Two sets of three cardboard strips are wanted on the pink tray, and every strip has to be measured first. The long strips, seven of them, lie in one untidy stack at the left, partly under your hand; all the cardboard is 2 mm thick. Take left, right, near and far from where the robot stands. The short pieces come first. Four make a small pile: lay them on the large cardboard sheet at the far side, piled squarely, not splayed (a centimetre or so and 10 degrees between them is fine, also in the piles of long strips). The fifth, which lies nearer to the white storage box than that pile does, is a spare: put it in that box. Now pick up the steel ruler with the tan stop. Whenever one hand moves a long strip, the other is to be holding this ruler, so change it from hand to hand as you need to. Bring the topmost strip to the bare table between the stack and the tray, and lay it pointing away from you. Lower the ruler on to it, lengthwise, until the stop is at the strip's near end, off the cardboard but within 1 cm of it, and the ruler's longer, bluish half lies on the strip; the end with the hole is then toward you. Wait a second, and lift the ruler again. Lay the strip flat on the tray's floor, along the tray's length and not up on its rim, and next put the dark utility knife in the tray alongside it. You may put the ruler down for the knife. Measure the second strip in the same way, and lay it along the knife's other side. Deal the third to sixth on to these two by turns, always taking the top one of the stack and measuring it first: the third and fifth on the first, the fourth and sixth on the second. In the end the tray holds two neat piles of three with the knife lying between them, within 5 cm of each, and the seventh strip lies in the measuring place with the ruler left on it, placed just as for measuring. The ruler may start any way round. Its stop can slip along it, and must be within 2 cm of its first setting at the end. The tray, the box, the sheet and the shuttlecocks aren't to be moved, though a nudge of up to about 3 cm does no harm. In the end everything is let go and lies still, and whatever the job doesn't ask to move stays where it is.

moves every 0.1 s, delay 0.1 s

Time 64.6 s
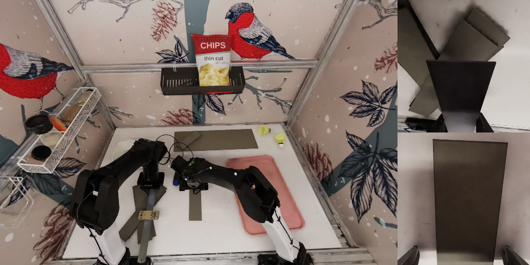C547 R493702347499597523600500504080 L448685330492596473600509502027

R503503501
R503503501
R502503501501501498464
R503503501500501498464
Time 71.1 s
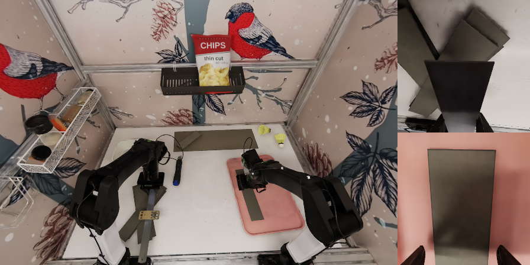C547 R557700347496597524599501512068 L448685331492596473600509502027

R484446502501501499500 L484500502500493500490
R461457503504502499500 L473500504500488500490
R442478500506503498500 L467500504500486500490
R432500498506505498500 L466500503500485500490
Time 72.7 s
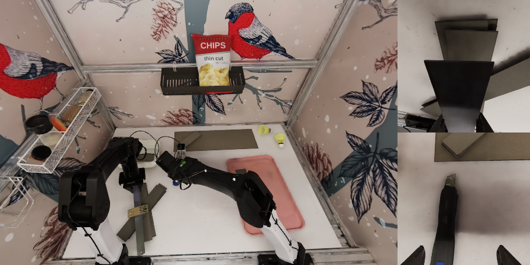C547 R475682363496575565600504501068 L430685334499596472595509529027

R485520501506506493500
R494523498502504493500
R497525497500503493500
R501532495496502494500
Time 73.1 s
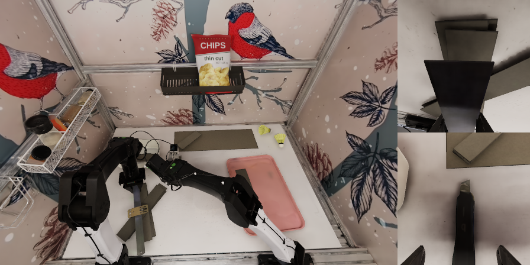C547 R470684364498573568600503499068 L430685334499596472595509529027

R503540494494502494500
R504543493494502494500
R504544493494501495500
R504542494495501495500
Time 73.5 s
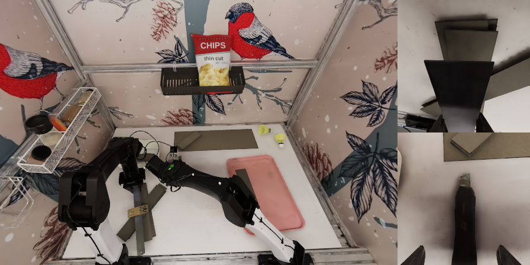C547 R470688364500575566600502497068 L430685334499596472595509529027

R504540494496501496500
R501537495497501497500
R501537496498501497500
R501533497498500497500
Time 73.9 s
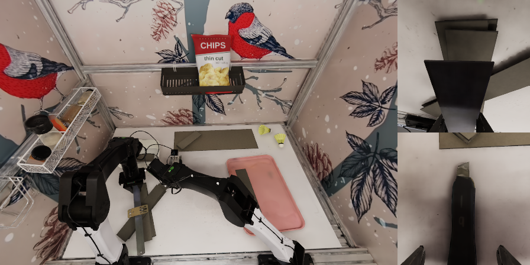C547 R471693362501577564600501497068 L430685334499596472595509529027

R502530497498500496500
R502527497498500496500
R501525496499500496500
R502524496499500496500
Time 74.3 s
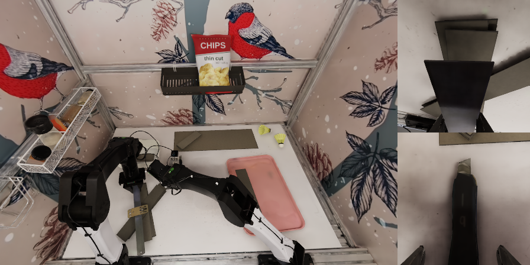C547 R470695362500577564600502497068 L430685334499596472595509529027

R503525496498500495500
R504522497498501495500
R503514498499501497500
R502503499
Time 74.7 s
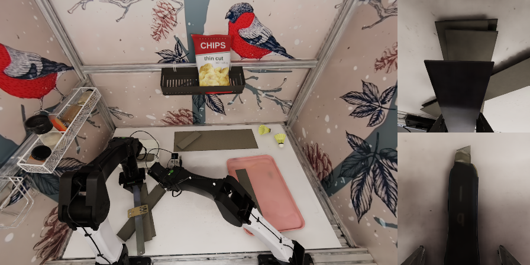C547 R471701362503578563600499497068 L430685334499596472595509529027

R502497500
R502497500
R501497500
R501497500
R501497500
R501497500
R501497500
R501497500
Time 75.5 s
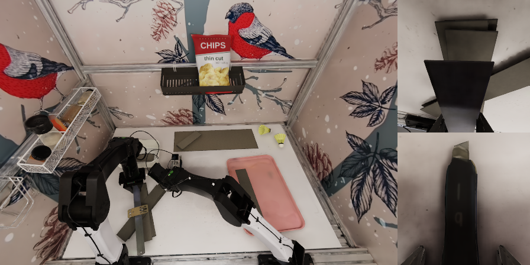C547 R471702362504578563600498496068 L430685334499596472595509529027

R500498500
R500498500
R500498500
hold
R500498500
R500498500
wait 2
R499498500500500500460
R499498500500500500460
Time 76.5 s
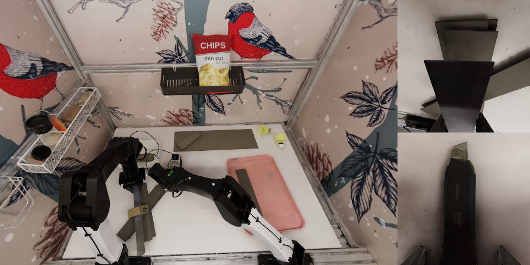C547 R472702362504578563600498496051 L430685334499596472595509529027

R499498500500500500467
R499498500500500500483
R499498500500500501484
R499498500500500500484
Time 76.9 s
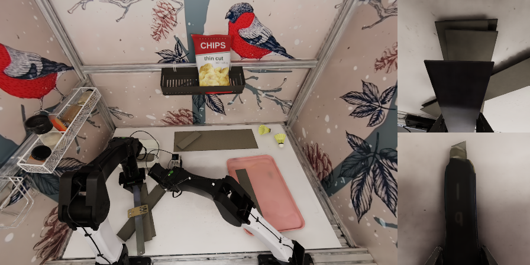C547 R472702362504578563600498496035 L430685334499596472595509529027

R500489499
R501479498
R505462496
R509446494
R531445489502498504490
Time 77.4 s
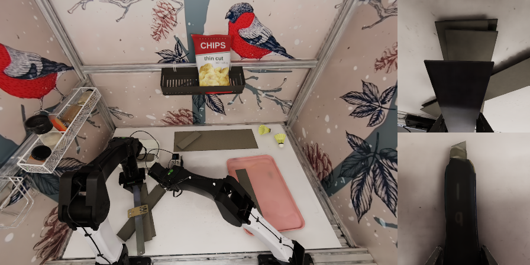C547 R474699361507579561600494496035 L430685334499596472595509529027

R551452485503497504490
R568472483502496503490
R565486490503496506490
R564496494503495507490
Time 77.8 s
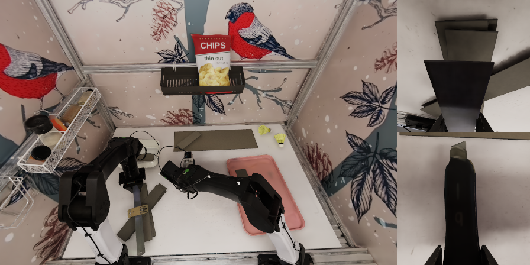C547 R493686352507579561600492498035 L430685334499596472595509529027

R561498493503494507490
R557494492503493508490 L508501499500501500490
R555492493504492508490 L517501498500503500490
R557492492504492507490 L533502497500506500490
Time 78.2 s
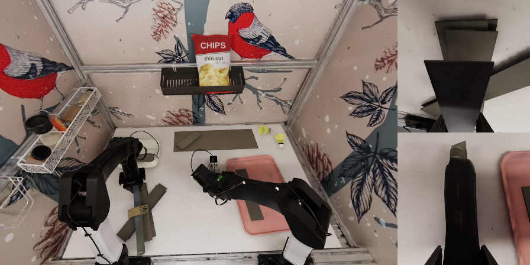C547 R523686346505579561600493500035 L431685334499596472595510528027

R559495491503491506490 L546502496500508500490
R559497490503491505490 L554503495500508500490
R559498489503490505490 L555504495500507499490
R558499489502489504490 L555504496500506499490
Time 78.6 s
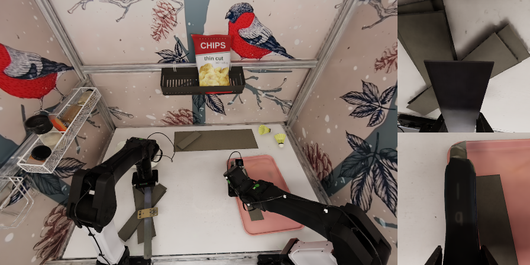C547 R546685342503579561600496500035 L445685332495596472598510517027

R557499488502488503490 L554503497501505499490
R549501490502487503490 L555503497501506499490
R540505489501485502490 L555503496500506500490
R523515491500484501490 L555505496500504500490
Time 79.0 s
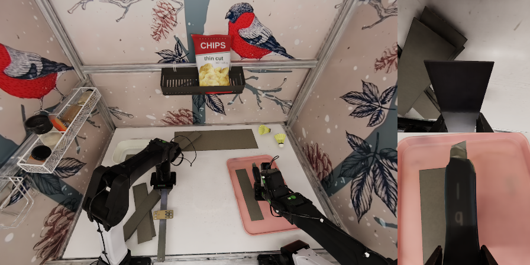C547 R572685337501578563600499499035 L466686331492596474599510505027

R511522493500485501490 L554507495499503500490
R497526498501486502490 L546509494
R491523505504488503490 L540510494
R490514511506491503490 L527508495499496500490
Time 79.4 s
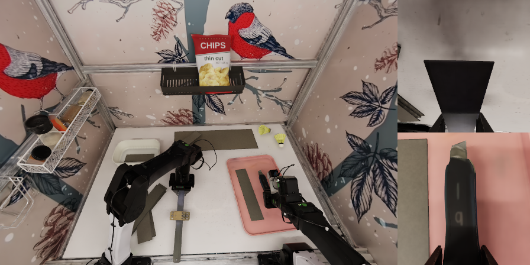C547 R577693332498581558600498506035 L481689330491596475600510499027

R491507513507494503490 L519505496499496500490
R492502514508495503490 L510502497499497500490
R493501513507496503490 L506501499
R493504510506496503490 L502501498
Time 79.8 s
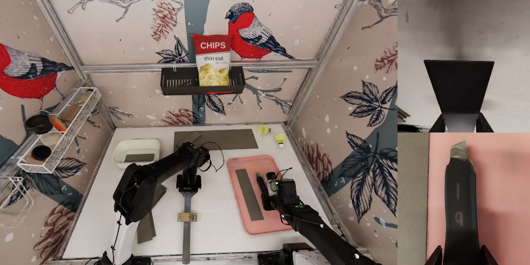C547 R576698333496581559600498509035 L487690330491596474600510501027

R494504509505496503490 L501502498
R494502508505496503490 L501502497
R494499508505496503490 L501502497
R494497508505497503490 L501501498
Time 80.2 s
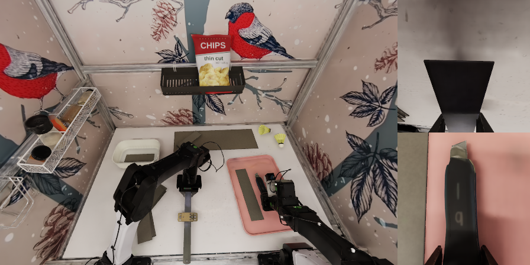C547 R576700333496581559600498510035 L487690330491596474600510502027

R494497507505497503490 L501501498
R494498507504497503490
R495498507504497503490
R495498506504497502490
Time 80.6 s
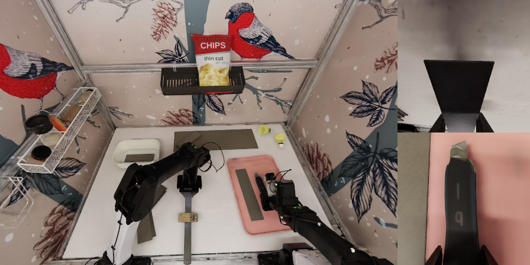C547 R576699334494580560599499510035 L487691329491596473600510502027

R497498504503498501490
R498498503
R499498502
hold
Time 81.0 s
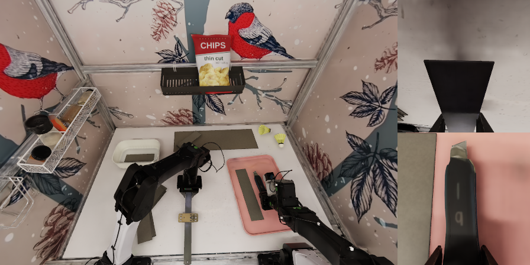C547 R575699335492578562599500512035 L487691329491596473600510502027

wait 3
R500502500
R500504500
R500504500500500500514
R500503500500500500513
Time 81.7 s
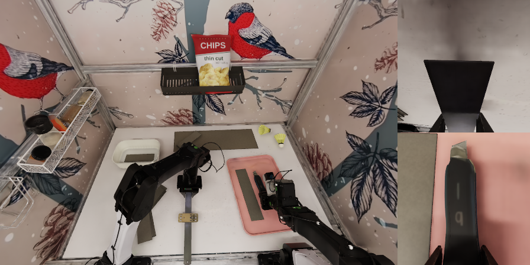C547 R575699335492578562599500512036 L487691329491596473600510502027

R500502499500500500510
R500502498
R500503497
R500503497
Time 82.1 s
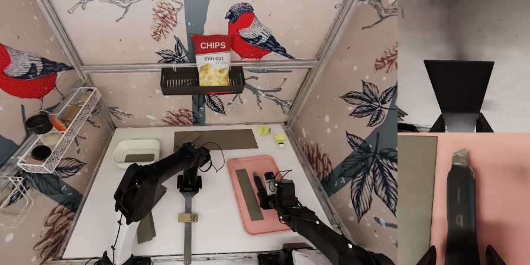C547 R575699336492577563599500512047 L487691329491596473600510502027

R500493497
R500482498
R492464494498495498500
R482448493497490497500
R462461481493476492500
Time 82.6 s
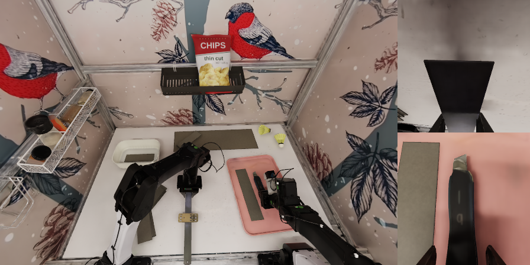C547 R574693336491577564599500514047 L487691329491596473600510502027

R448484467487465487500
R441508455481458482506
R441513453481457479506
R442507458485456479506
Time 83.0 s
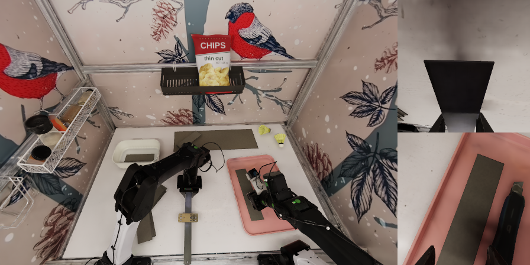C547 R554685329475583551585494552050 L487691329491596473600510502027

R443503462488456480500
R444502465489456481500
R444501465489456481500
R447501467490457482505
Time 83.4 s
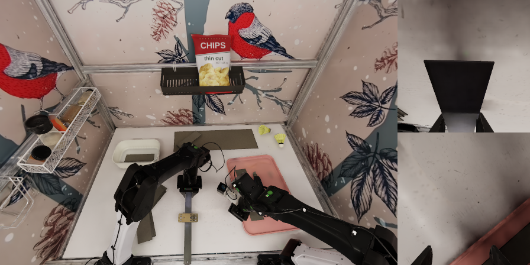C547 R532687317472593525548491587054 L487691329491596473600510502027

R451501469490459483505
R461501474491468486500
R467502477492476489500
R471502482494486492500
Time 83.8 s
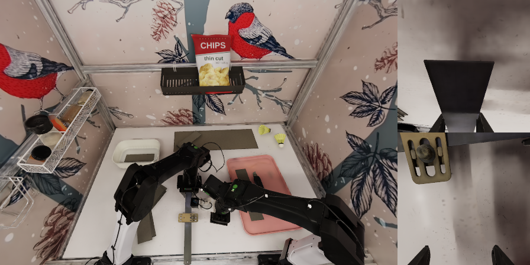C547 R514688311479597508508493599059 L487691329491596473600510502027

R469503485496492494500
R471503489497496495500
R475503492497499496500
R483501494498501496500
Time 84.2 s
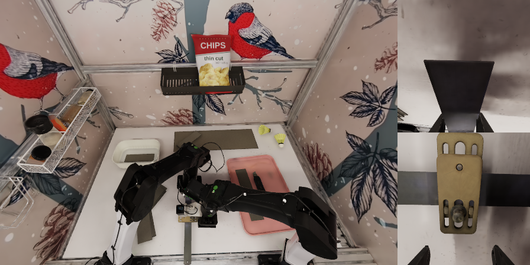C547 R502689308481598504497495600059 L487691329491596473600510502027

R487500495498502496500
R491500495498502496500
R493500495498502496500
R499501495498502496500
